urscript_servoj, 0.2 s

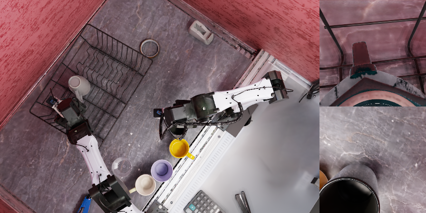R joints 52 71 63 -65 4 13, 169 -115 164, 24 18 -95, 60 -80 1, 37. L joints -22 127 102 -23 -14 -16, 554 123 104, 68 -3 -73, -2 -100 2, 77. Camera 138 38 1352, 9 -12 -99, -80 -60 0
servoj([0.9016, 1.2308, 1.1001, -1.1401, 0.0689, 0.2325]) # right
rq_move(156) # right
servoj([-0.3809, 2.2126, 1.7794, -0.4087, -0.2394, -0.2830]) # left
rq_move(46) # left

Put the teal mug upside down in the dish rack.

servoj([0.9111, 1.2660, 1.0672, -1.2089, 0.0720, 0.2315]) # right
rq_move(152) # right
servoj([-0.3722, 2.2141, 1.7667, -0.3669, -0.2410, -0.2581]) # left
rq_move(158) # left
